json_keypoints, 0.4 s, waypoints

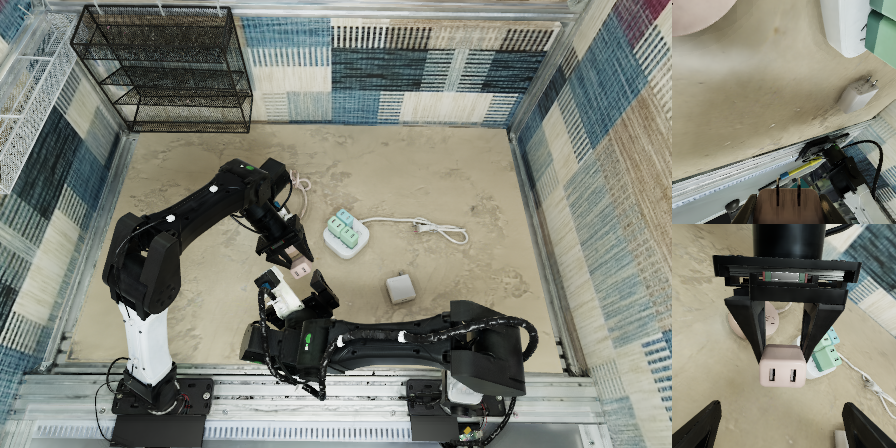R 191 17 162, 89 8 -46, 32 -82 47, 80. L 260 24 123, -42 -55 -72, 32 -83 45, 39. Camera -94 -49 938, 48 0 -88, 0 -100 1
{"right": {"points": [84.5, 7.6, 216.4, 174.9, 58.2, 137.9, 206.7, -24.1, 185.3]}, "left": {"points": [310.1, 89.8, 209.7, 269.2, -0.8, 136.2, 250.4, 48.4, 109.7]}}

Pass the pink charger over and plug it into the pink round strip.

{"right": {"points": [105.0, 15.3, 210.3, 195.0, 76.3, 138.7, 228.7, -10.2, 178.7]}, "left": {"points": [309.5, 89.9, 209.4, 262.1, 15.8, 127.2, 255.6, 32.5, 118.3]}}
